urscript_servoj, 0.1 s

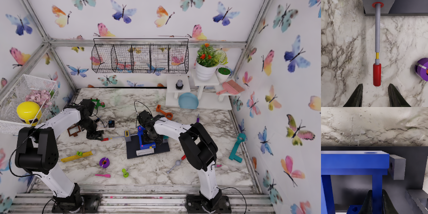R joints 43 115 81 -43 8 30, 323 -38 52, 25 6 -97, 20 -98 -1, 12. L joints -3 101 71 -57 14 75, 317 249 87, 4 -24 -97, -98 -20 0, 41. Camera -125 -75 881, 63 -1 -77, 0 -100 1
servoj([0.7422, 2.0034, 1.4153, -0.7577, 0.1354, 0.5185]) # right
rq_move(223) # right
servoj([-0.0528, 1.7612, 1.2376, -0.9872, 0.2408, 1.3022]) # left
rq_move(147) # left

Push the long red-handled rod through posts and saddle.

rq_move(255) # right
servoj([-0.0661, 1.7818, 1.1770, -0.8722, 0.2472, 1.2967]) # left
rq_move(146) # left
